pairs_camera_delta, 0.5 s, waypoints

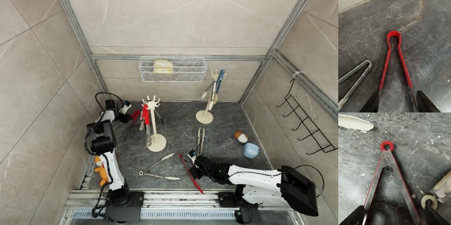R 151 323 829, -36 16 92, 78 -49 39, 79. L -309 35 1035, 32 9 94, 86 38 -33, 49. Camera 885, 1 -64 -77

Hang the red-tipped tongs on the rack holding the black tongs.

R: position x=-29 y=+2 z=+36 rotation rx=+1.8 ry=-4.1 rz=-0.7 grip=+1 | L: position x=+0 y=+0 z=+0 rotation rx=+0.0 ry=+0.1 rz=+0.0 grip=+1
